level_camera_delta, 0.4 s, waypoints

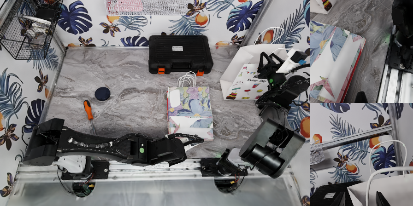R 445 518 514, -11 -17 98, 96 24 15, 39. L 118 692 204, 68 63 36, 34 17 -93, 0. Camera 837, 0 87 50, 100 0 0

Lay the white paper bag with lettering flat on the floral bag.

R503505517499502500482 L500500500500499500500
